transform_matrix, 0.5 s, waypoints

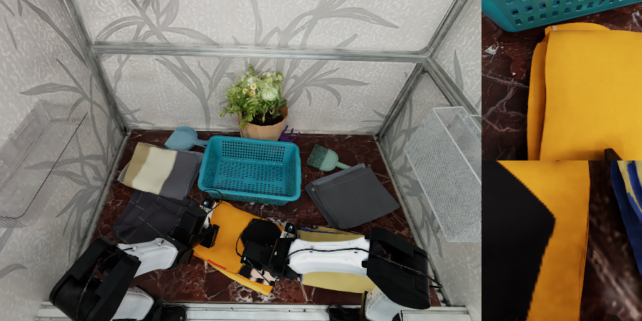R 169 -72 24, 41 -15 -90, -35 -94 0, 59. L 280 162 24, 64 -28 -72, -39 -92 1, 58. Camera -126 67 891, 62 -1 -78, 1 -100 2
right matrix: 0.839 -0.352 0.415 0.169 -0.317 -0.936 -0.154 -0.072 0.442 -0.002 -0.897 0.024; gripper: 0.059
left matrix: 0.663 -0.387 0.641 0.280 -0.271 -0.922 -0.277 0.162 0.698 0.010 -0.716 0.024; gripper: 0.058

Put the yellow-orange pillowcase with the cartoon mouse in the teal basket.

right matrix: 0.847 -0.344 0.406 0.170 -0.307 -0.939 -0.155 -0.075 0.435 0.006 -0.901 0.002; gripper: 0.016
left matrix: 0.686 -0.375 0.624 0.270 -0.284 -0.927 -0.245 0.171 0.670 -0.009 -0.742 -0.001; gripper: 0.015
